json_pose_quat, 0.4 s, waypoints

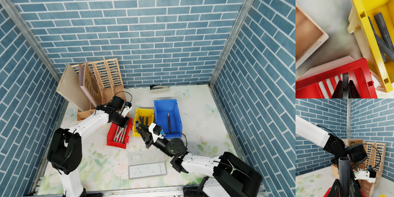R 259 -4 264, 57 79 24, 81 -59 0, 14. L 392 92 73, 24 -27 -93, -54 -83 10, 8. Camera -61 -36 888, 62 -2 -79, -6 -100 -2
{"right": {"position": [0.259, -0.004, 0.264], "rotation": [0.358, -0.548, -0.281, -0.702], "gripper": 0.014}, "left": {"position": [0.392, 0.092, 0.073], "rotation": [0.098, 0.945, -0.271, 0.155], "gripper": 0.008}}

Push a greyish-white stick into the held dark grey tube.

{"right": {"rotation": [0.358, -0.548, -0.280, -0.702], "gripper": 0.000}, "left": {"position": [0.394, 0.049, 0.210], "rotation": [0.167, 0.856, -0.285, 0.399], "gripper": 0.004}}
